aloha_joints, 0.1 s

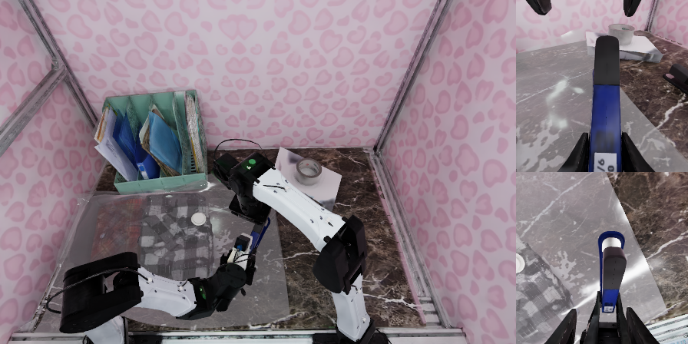R joints 45 113 117 -88 9 69, 293 -45 192, 17 -4 -99, -41 -91 -4, 46. L joints -70 101 34 40 -43 -17, 243 -31 88, 86 -39 -33, -42 -91 -2, 32. Camera -125 -60 889, 64 0 -77, -1 -100 -1
[-1.214, 1.754, 0.602, 0.697, -0.748, -0.294, 0.34, 0.790, 1.977, 2.034, -1.529, 0.153, 1.202, 0.48]

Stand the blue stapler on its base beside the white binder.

[-1.214, 1.754, 0.602, 0.697, -0.748, -0.292, 0.00, 0.789, 1.977, 2.039, -1.586, 0.153, 1.219, 0.49]
